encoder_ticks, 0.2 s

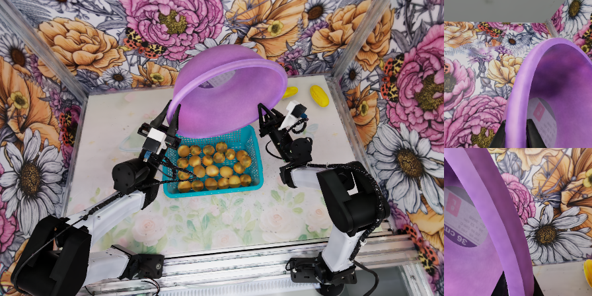R joints 19 115 48 85 -11 35, 473 -111 223, 83 48 29, 56 -66 -50, 17. L joints -21 85 36 86 10 19, 359 133 377, 67 -45 59, -28 -89 -35, 18. Camera 45 4 822, 42 2 -91, 2 -100 -1
2260,3362,2591,3014,1921,2450,17,1812,3020,2458,3029,2159,2263,18

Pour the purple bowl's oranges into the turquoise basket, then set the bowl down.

2261,3355,2590,3007,1918,2455,0,1813,3017,2460,3018,2172,2252,0
